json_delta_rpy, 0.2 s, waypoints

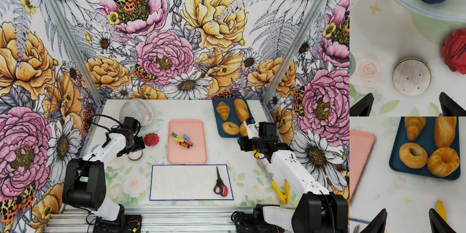R 339 -295 140, 66 11 -75, 17 -99 0, 59. L 328 285 81, 30 12 -95, 35 -94 -1, 92. Camera -131 53 886, 65 0 -76, 0 -100 -1

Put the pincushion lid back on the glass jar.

{"right": {"position": {"x": 0.2, "y": -0.2, "z": 0.4}, "rotation": {"roll": -0.3, "pitch": -0.2, "yaw": 0.0}, "grip": 0.64}, "left": {"position": {"x": 1.7, "y": -9.6, "z": -8.4}, "rotation": {"roll": -1.5, "pitch": 2.4, "yaw": -0.7}, "grip": 1.00}}
